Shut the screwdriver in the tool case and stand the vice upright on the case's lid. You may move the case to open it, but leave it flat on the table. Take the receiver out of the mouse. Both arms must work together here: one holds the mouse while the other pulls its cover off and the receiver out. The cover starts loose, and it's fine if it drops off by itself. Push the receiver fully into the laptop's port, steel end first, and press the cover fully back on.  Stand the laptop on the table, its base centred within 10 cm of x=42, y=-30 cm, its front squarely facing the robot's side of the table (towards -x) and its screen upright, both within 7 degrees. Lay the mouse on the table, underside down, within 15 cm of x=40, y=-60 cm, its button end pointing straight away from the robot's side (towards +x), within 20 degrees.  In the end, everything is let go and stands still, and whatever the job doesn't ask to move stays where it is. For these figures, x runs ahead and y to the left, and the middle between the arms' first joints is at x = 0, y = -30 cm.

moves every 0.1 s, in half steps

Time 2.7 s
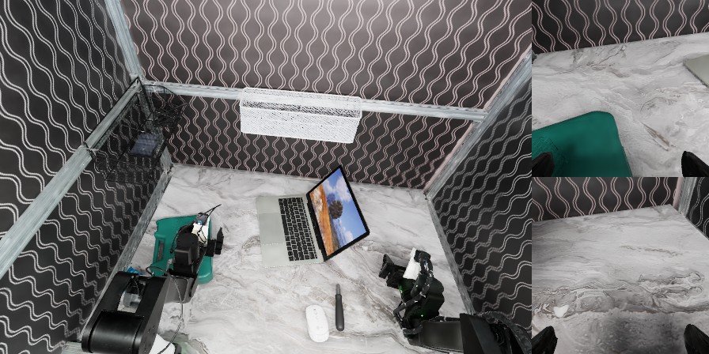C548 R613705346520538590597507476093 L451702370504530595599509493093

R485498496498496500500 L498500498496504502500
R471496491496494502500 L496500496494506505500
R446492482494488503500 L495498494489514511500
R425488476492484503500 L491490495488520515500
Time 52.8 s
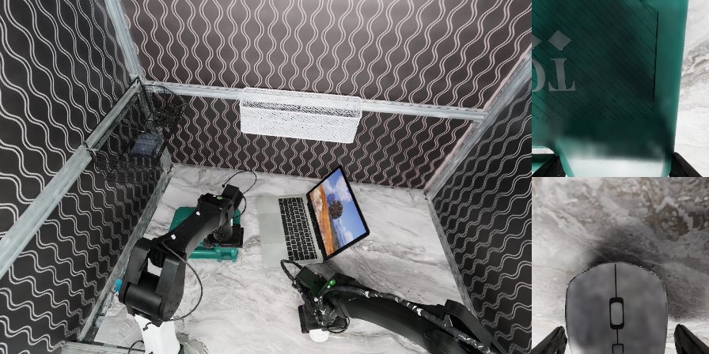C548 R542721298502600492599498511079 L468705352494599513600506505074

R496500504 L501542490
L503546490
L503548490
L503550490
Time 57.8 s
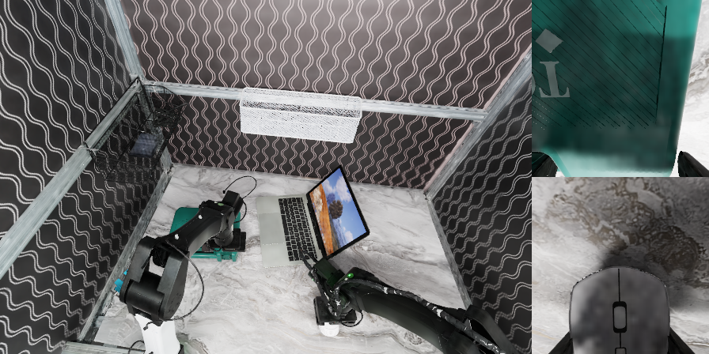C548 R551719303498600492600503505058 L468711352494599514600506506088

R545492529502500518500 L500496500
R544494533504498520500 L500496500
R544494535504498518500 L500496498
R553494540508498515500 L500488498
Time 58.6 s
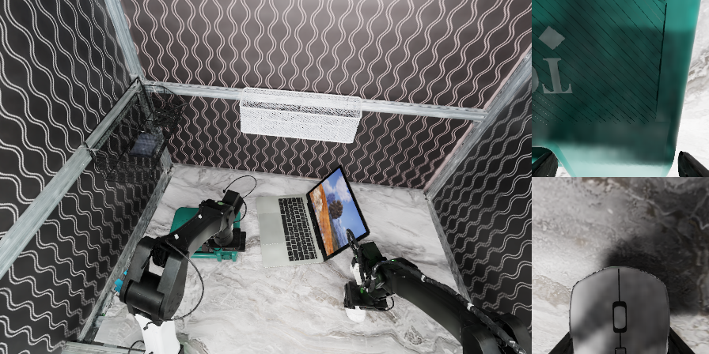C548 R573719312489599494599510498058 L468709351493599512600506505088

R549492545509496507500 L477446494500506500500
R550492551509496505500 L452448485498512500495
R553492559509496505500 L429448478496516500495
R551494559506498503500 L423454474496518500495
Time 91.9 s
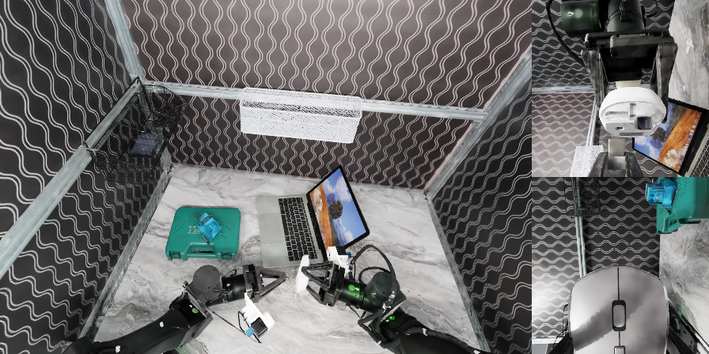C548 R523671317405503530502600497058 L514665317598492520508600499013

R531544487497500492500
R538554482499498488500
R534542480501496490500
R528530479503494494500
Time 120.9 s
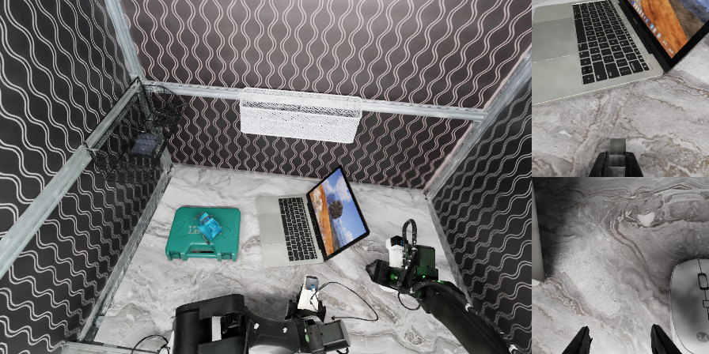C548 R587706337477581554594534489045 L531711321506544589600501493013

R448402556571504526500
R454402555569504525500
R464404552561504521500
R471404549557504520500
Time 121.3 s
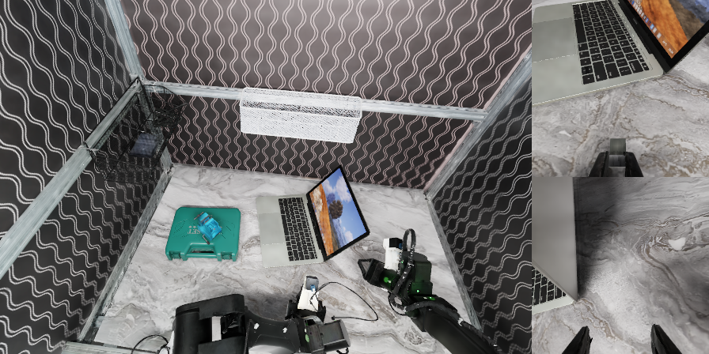C548 R580702341472566569590544495045 L531711321506544589600501493013

R475406545552502516500
R478412541548502515500
R480420536543502511500
R483426532539502510500
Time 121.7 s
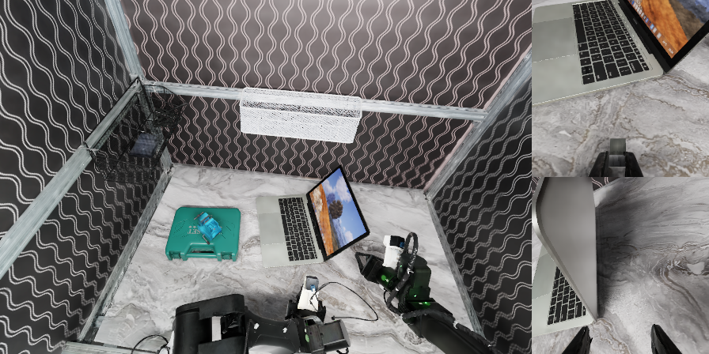C548 R577697345469554578587550500045 L531711321506544589600501493013

R483434530535502510500
R487436530535504510500
R489440527531502509500
R492442521527502505500
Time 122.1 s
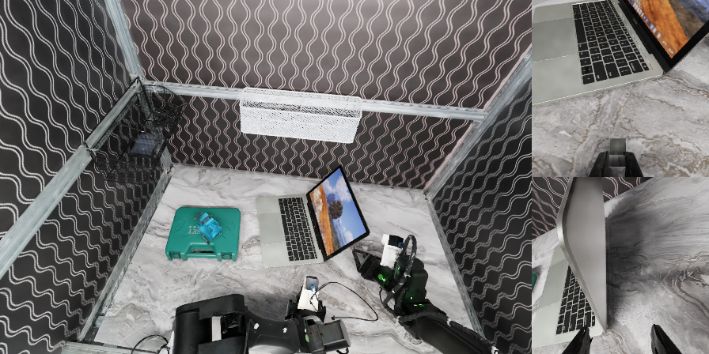C548 R576696347467548582585553503045 L531711321506544589600500493013

R496442519525502503500
R498446514523502504500
R497450512520502502500
R497454510518500502500
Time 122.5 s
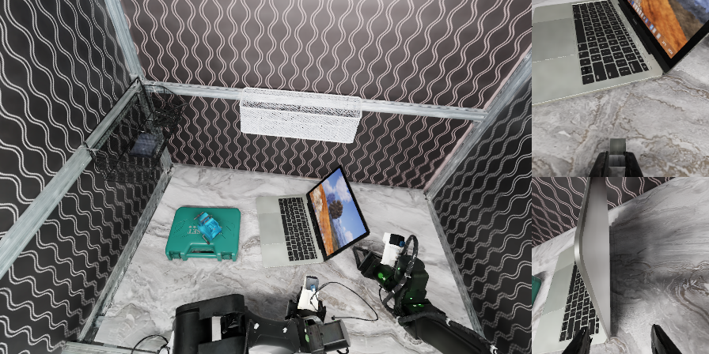C548 R575694348468544584584553505045 L531711321506544589600500493013

R497458508514500500500
R499466506512500501500
R498472504508500501500
R500482504
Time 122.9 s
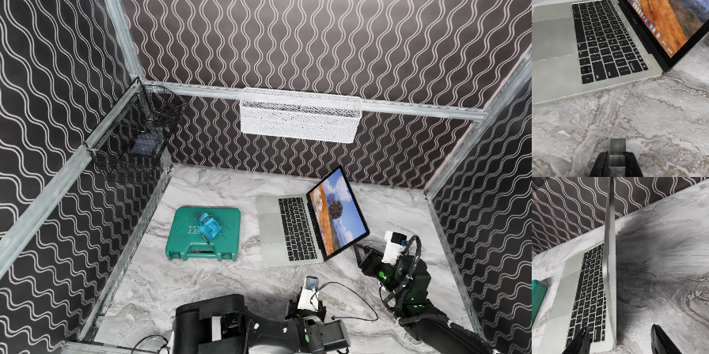C548 R575690349468539586584553507045 L531711321507545589600500493013

R500490502
R500494502
R500494502
R500496502
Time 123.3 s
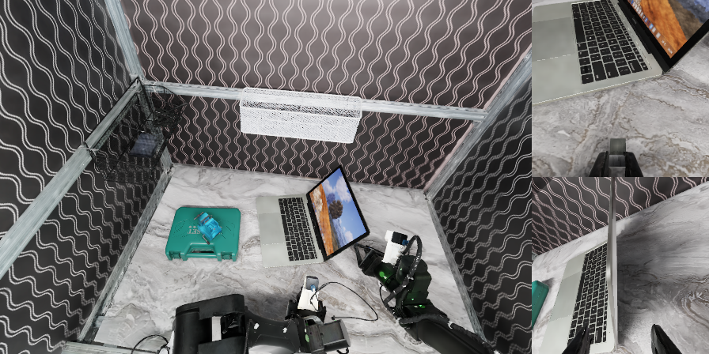C548 R575689349468539586584553508045 L531711321507545589600500493013

R500496502
hold
hold
R500504500
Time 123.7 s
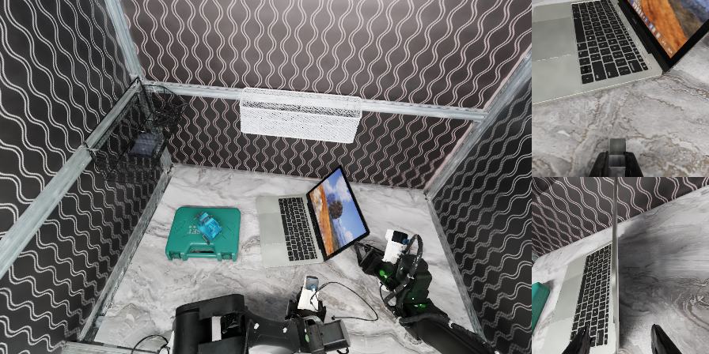C548 R575688350468538587584553508045 L531711321507545589600500493013

R500506500
R500504500
R500504500
R500504500
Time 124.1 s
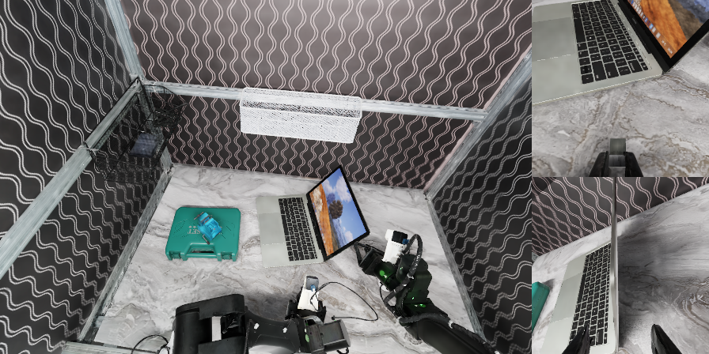C548 R575689350468539586584553508045 L531711321507545589600500493013

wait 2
R497504506
R493506513
R489510525
R485514532
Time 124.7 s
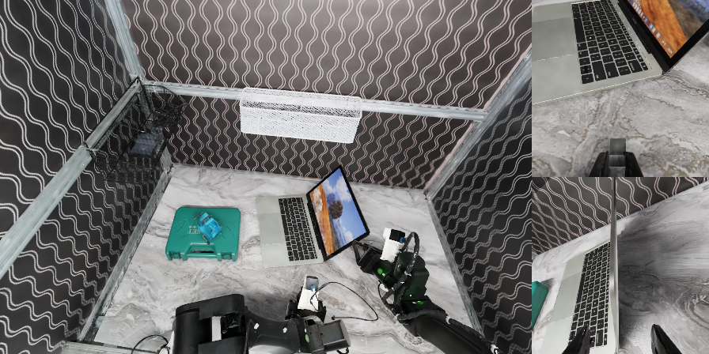C548 R574690351467540585584554507045 L531711321507545589600500493013

R486508534
R492500523
R494494521508500499500
R496496521506500499500
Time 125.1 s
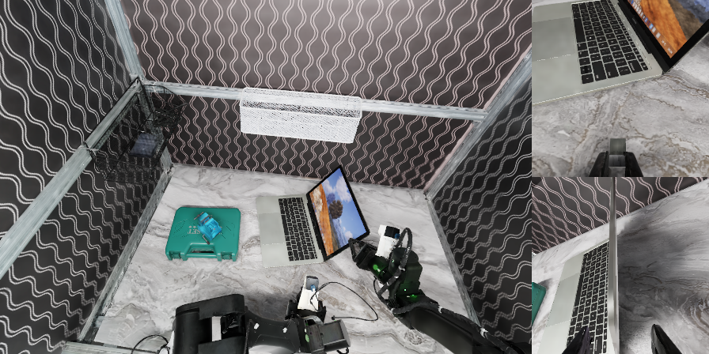C548 R573691355467541585584554507045 L531711321507545589600500493013

R492500523
R492502523
R492500519
R494500517
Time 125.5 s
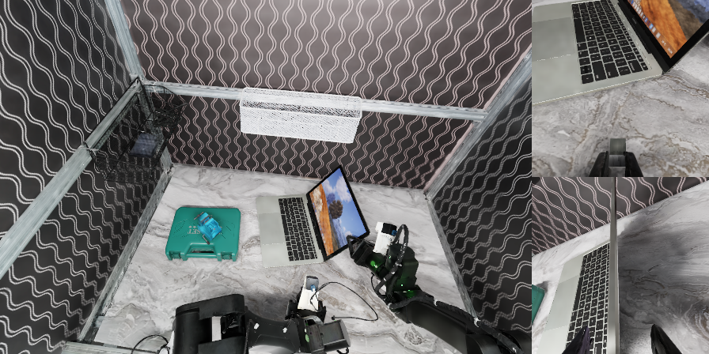C548 R572692357467541585584553507045 L531711321507545589600500493013

R496500515
R497500510
R497500508
R499500506
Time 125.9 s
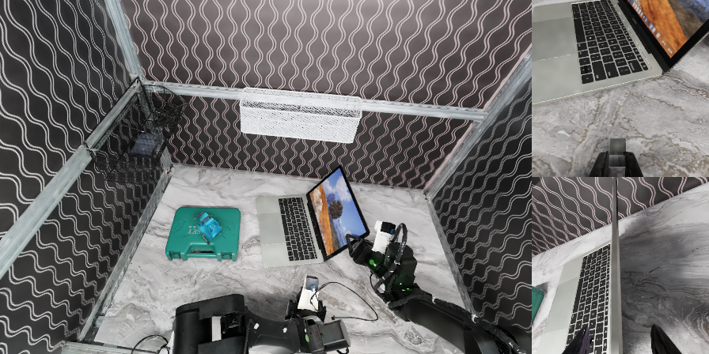C548 R571692358467540585584553508045 L531711321507545589600500493013

R499500506
R498500504
R498500504
R498500504
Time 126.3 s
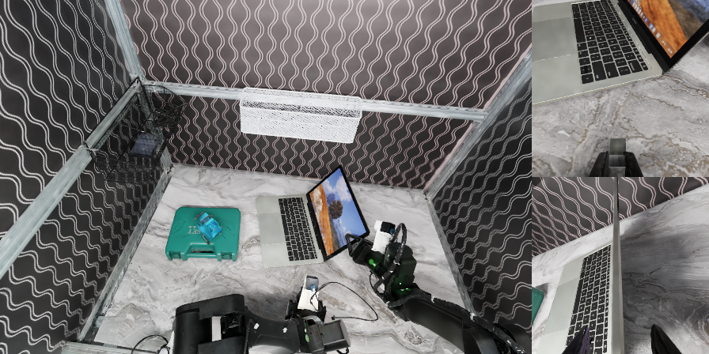C548 R571692359467540586584553508045 L531711321507545589600500493013

hold
hold
hold
hold
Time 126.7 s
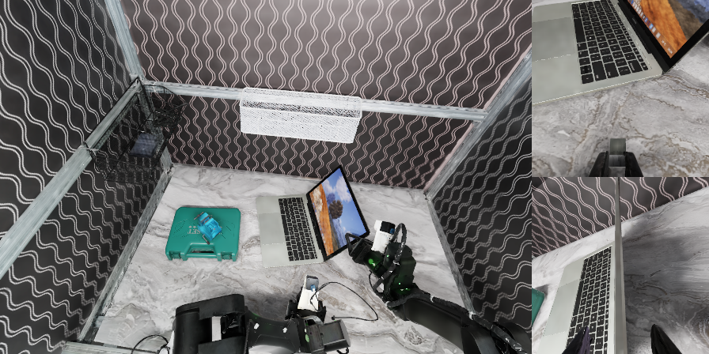C548 R571692359467539586584553508045 L531711321507545589600500493013

R500502498500500500460
R500502498500500500460
R500502498500500500476
hold
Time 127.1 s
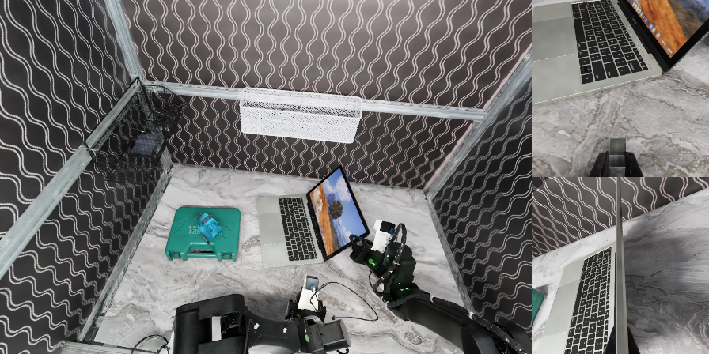C548 R571692359467539586585553509003 L531711321507545589600500493013

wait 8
R498504498
R498504496498500500497
R493506493494502501497
R491508491492502499497
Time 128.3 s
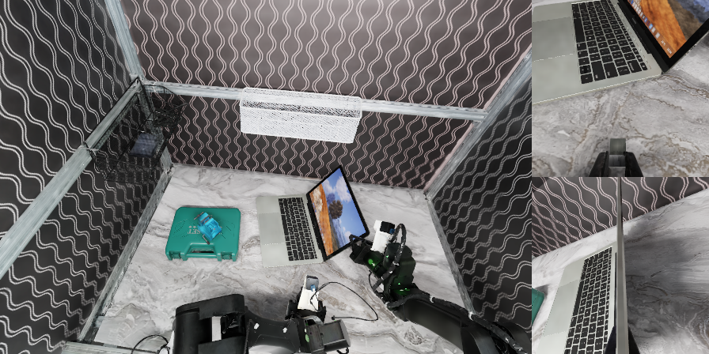C548 R571692359467538586585552509003 L531711321507545589600500493013

R486512485490502499497
R486516479486502498497
R483524472484502498497
R482532464482502498497
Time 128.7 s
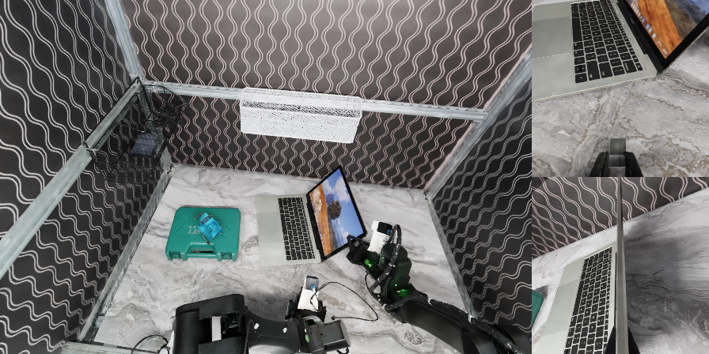C548 R569691358470539587585552506003 L531711321507545589600500493013

R477542452480502498497
R472550443478500498497
R467554435478502498497
R464558430476502499497
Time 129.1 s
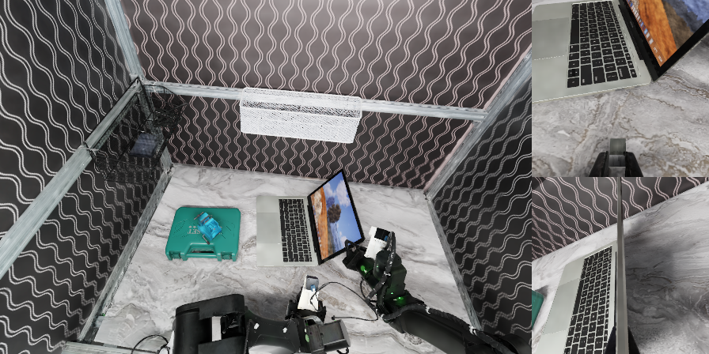C548 R566692354475539589585552501003 L531711321507545589600500493013

R467556439476498499497
R474552449477496496497
R477546456479496496497
R488530467483498496497
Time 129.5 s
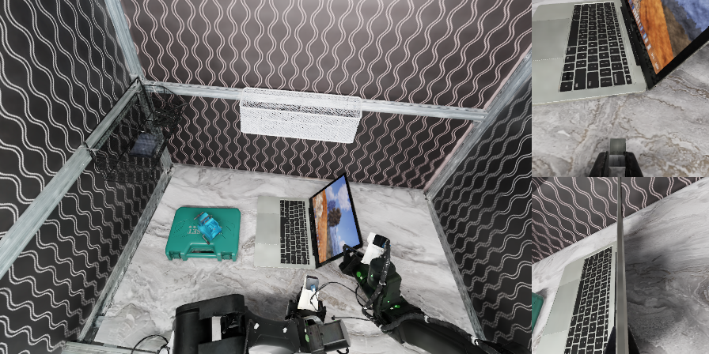C548 R564692350479539590585552497003 L531711321507545589600500493013

R500518480487500495497
R507510489491500495497
R511504495493502495497
R511504495493502495497
R510504495493500495497
R510504495493500495497
R508504495493500495497
R507504493493500495497
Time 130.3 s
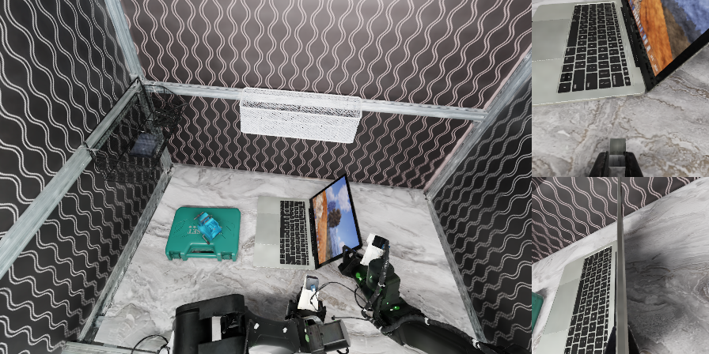C548 R564692349480539590585552496003 L531711321507545589600500493013

R507504493493500495497
R508504495494500497497
R504506498496500496497
R502506500
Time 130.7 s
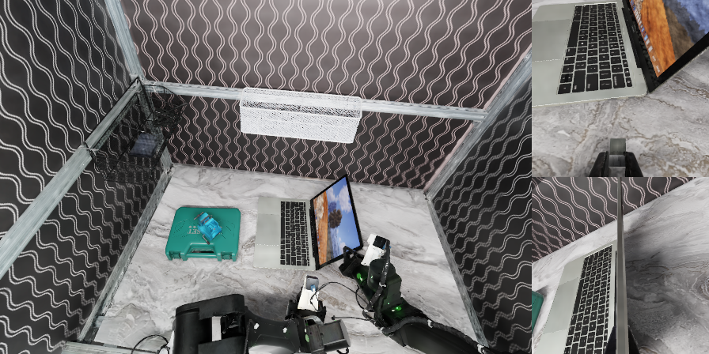C548 R564691349480540589585552496003 L531711321507545589600500493013

R502508500
R502508500
R502508500
R502508500
R502508500
R502508500
R502508500
R502508498 L501506508
R502508498 L500512516
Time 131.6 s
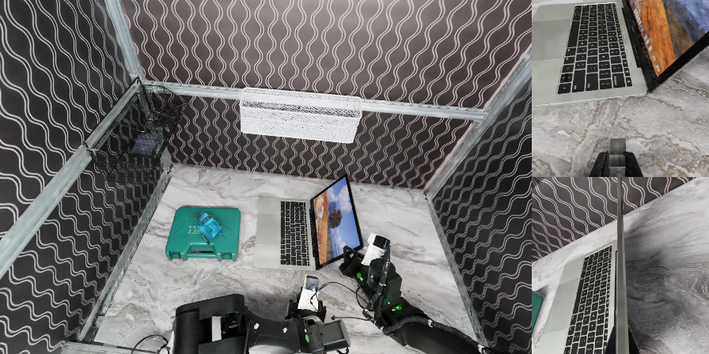C548 R564691349480540589585552496003 L532711321507544589600500492013

R500510498500500500497 L502526534500502498500
R502510496 L501536544
R502510496 L497538545498504498500
R502510496 L498532538
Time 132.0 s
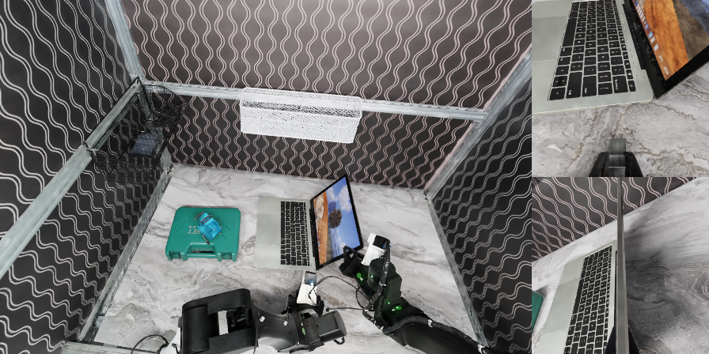C548 R564691349480540589585552496003 L532716327507545589600500492013

R502510496 L503524530500506498500
R502510496 L505520528
R500508496 L501520524
R500508498 L498518518
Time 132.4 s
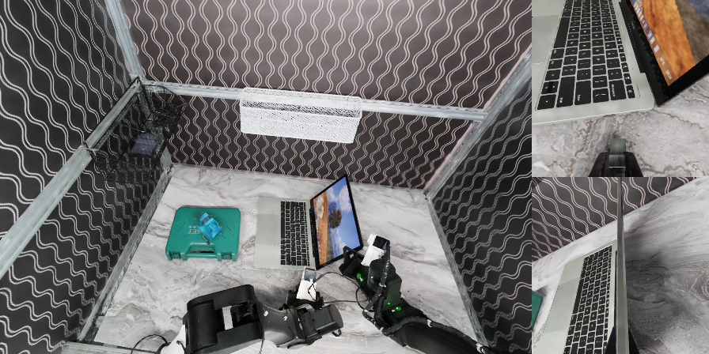C548 R564692349480540589585552496003 L533718330509544589600499490013

R500506498 L496516519
R500506498 L496516519
R500504498 L494518521
R500504498 L494516517
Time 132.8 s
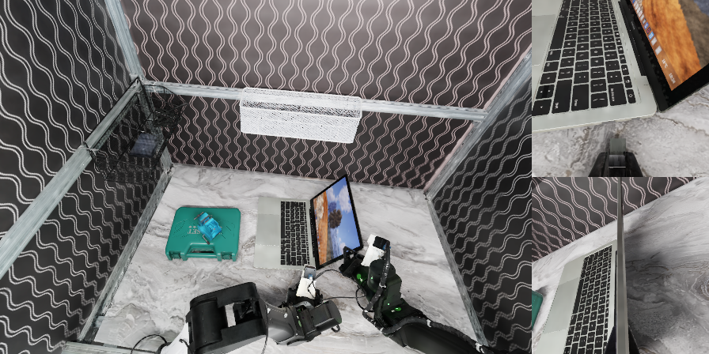C548 R564692349480540590585552496003 L533719332509544589599499490013

R500504498 L494512515
R500504498 L495508511
R500504498 L495506509
R500504498 L493508507
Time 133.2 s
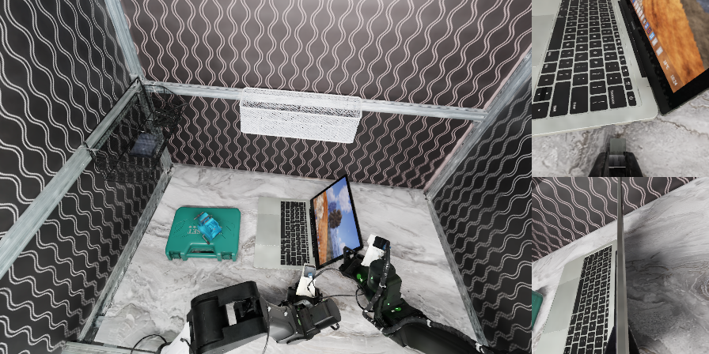C548 R564692349480540590585552496003 L533720333510544589599499490013

R502504498 L493508507
R502504498 L493508507
R502504498 L492508505
R500504498 L492508505
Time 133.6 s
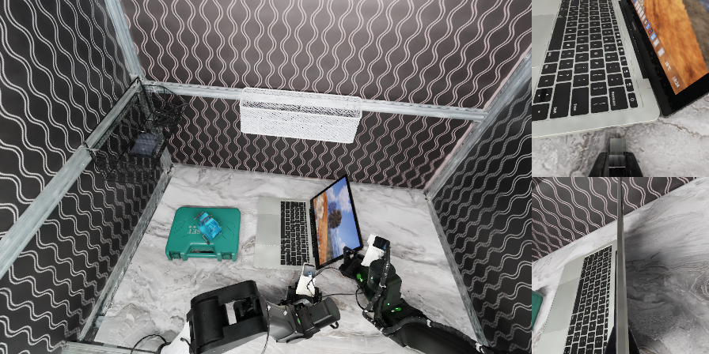C548 R564692349480540590585552496003 L533720334510544589599499490013

R500504498 L494506501
R502504498 L498504500
R502504500
R502504498
R500504498
R500504498
R502504498 L499502506
R502504500 L499504510502498498500
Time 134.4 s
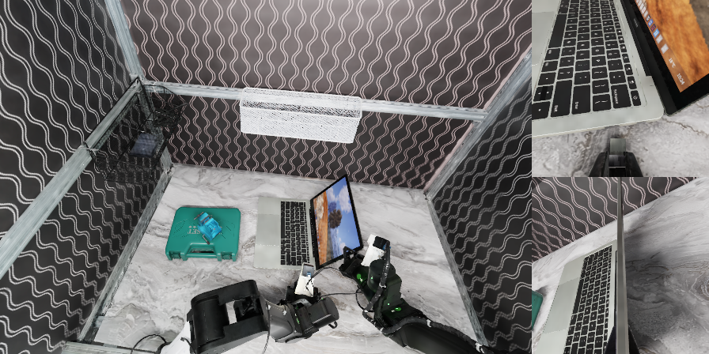C548 R564692349480540590585552496003 L532721334510545589599499490013

R502504500 L499506512
R500504498 L499504512
R500504498 L501500510
R502504498 L501498508
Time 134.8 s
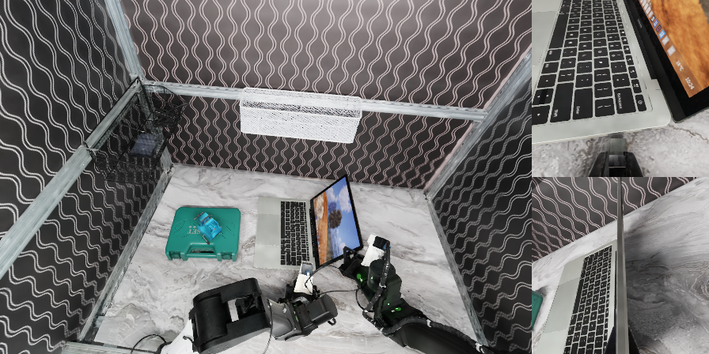C548 R564692349480540590585552496003 L532722336509544589600499491013

R502504500 L501498508
L501500506
L501500506
L500500504
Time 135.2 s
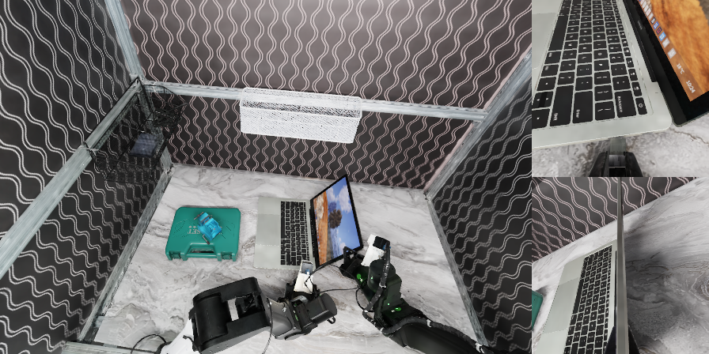C548 R564692349480540590585552496003 L532722337509544589600499490013

L500500504
L500502504
L500500504
L500500504
L500500504
L500500504
L500500504
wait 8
L500500502
L500498502
hold
hold
L500496502
L500496502
L500496502
L500496502
L500496502
L500496502
L500496502
L500496502
L500496502
L500496502
L500496502
L500496502
L500496502
L500496502
L500496502
L500496502
L500494502
L500494500
L500494502
L500494502
L500494502
L500494502
L500492502
L500492502
L500492502
L500492502
L500492502
L500492502
L500492502
L500492502
L500492502
L500492502
L500492502
L500492502
L500492502
L500492502
L500492502
L498492502
L496492504
L495494507
L495494509
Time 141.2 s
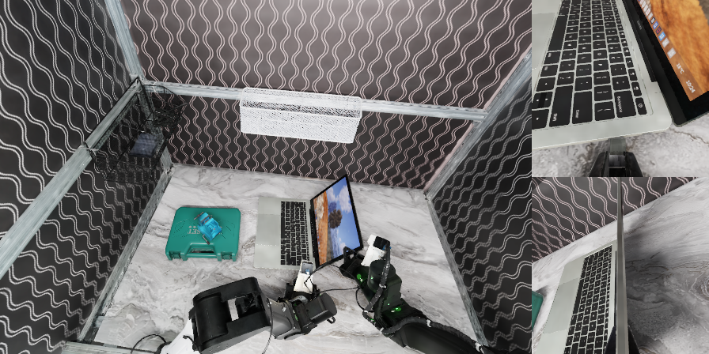C548 R564692349480539590585552496003 L532722337510544589599499490013

L493494511
L491494513
L491494511
L493494511
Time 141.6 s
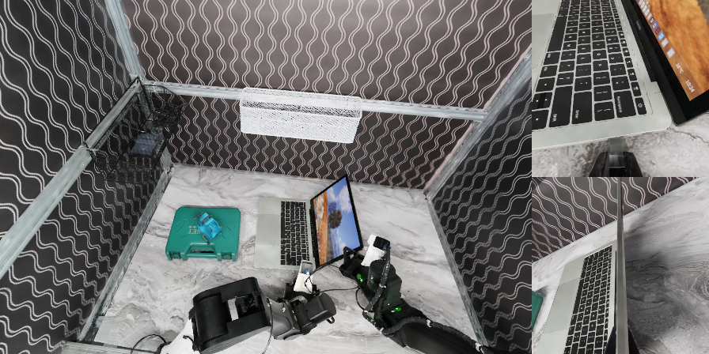C548 R564692349480539590585552496003 L532722337510543589599499489013

L493494511
L493494511
L493494511
L491494511
L491494511
L493494511
L491494511
L493494511
L493494511
L493494511
L493494511
L495496507
L498498502
L500498498
hold
L500496498
L500494498
L500494500
L500494500
L498494502
L498494504
L498494504
L500494504
L498494504
L500494504
L500494504
L498494504
L498494504
L500494504
L500494504
L498494504
L498494504
L500494504
L498494504
L498494504
L500494500
L500492498
L499492492502500500500
L501490488
L500490486506498499500
L500490484506498499500
L500490484506498499500
L500490484506498501500
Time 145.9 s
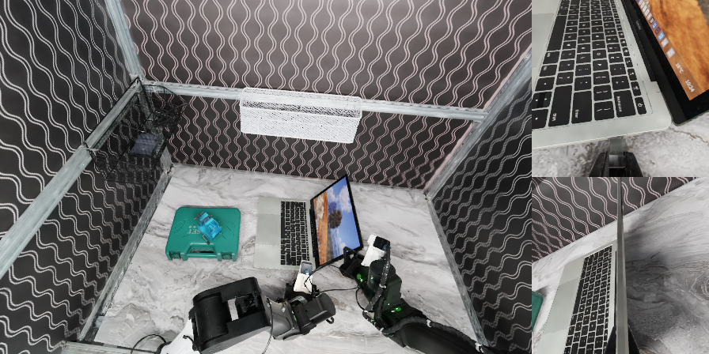C548 R564692349480539590585552496003 L532722337511543589599498489013

L498490486506496501500
L498490486506496501500
L498490486506496501500
L497490488506496501500
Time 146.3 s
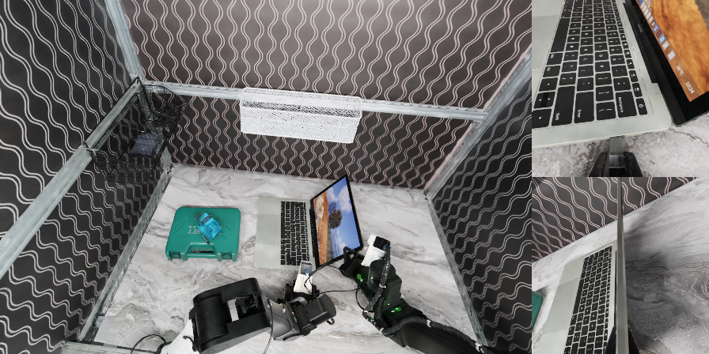C548 R564692349480539590585552496003 L532721336509542590600498491013

L499494490
L499498494
hold
hold
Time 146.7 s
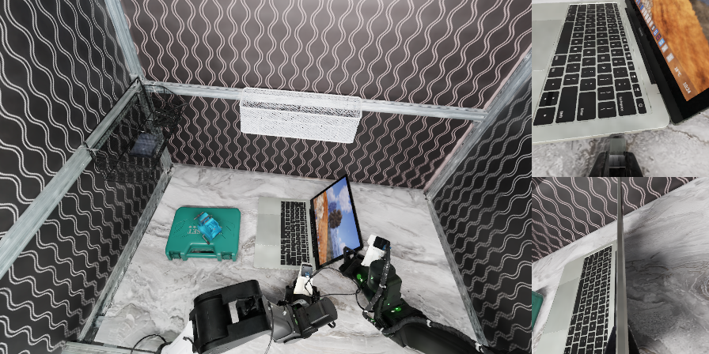C548 R564692349480539590585552496003 L532721336508540591600498492013

hold
hold
hold
hold
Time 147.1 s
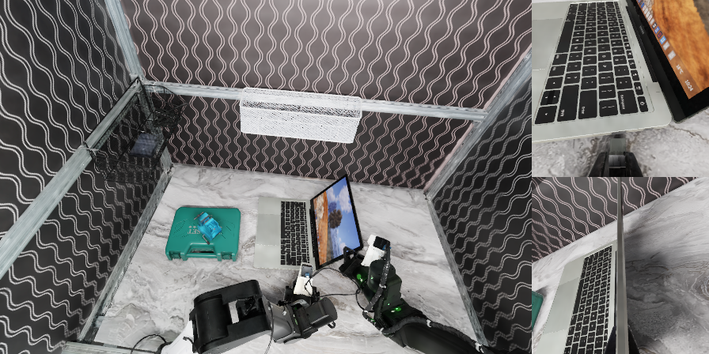C548 R564692349480539590585552496003 L531721335508540591600499492013

hold
L504500502
L506500501500504498500
L507502505
L507502507
L505502510
L503504510
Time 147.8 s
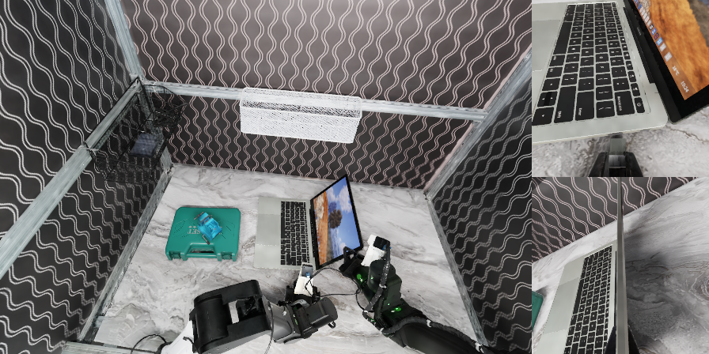C548 R564692349480539590585552496003 L532720335509540591600498491013

L503504508
L501504510
L501506510
L499506510
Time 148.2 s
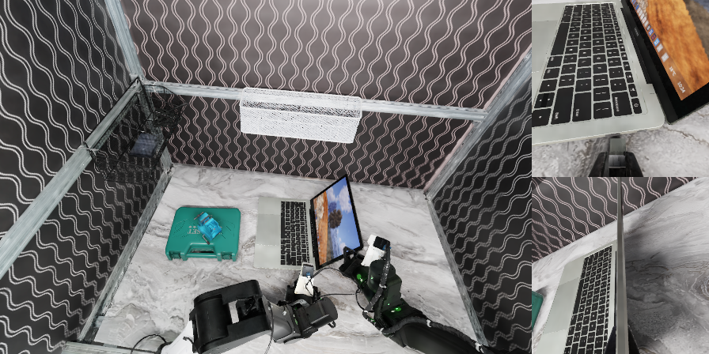C548 R564692349480539590585552496003 L533720335510540591599498490013

L499506510
L499506510
L499506508
L498506504
